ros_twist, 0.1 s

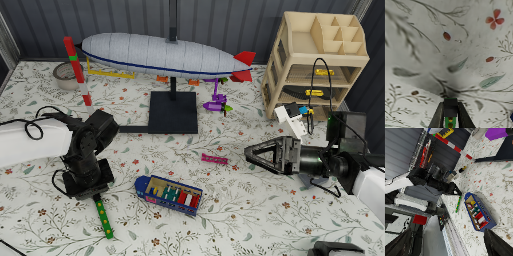R 206 -158 202, 23 96 -17, 44 -26 -86, 86. L 208 195 24, -2 1 -100, 42 -91 -2, 15. Camera -122 2 696, 63 -6 -78, -4 -100 5

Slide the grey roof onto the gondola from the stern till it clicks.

right_twist: {linear: {x: 0.069, y: -0.072, z: 0.008}, angular: {x: -0.32, y: -0.10, z: -0.15}}
right_gripper: {position: 0.087}
left_twist: {linear: {x: 0.005, y: -0.004, z: 0.031}, angular: {x: 0.00, y: 0.00, z: 0.00}}
left_gripper: {position: 0.007}
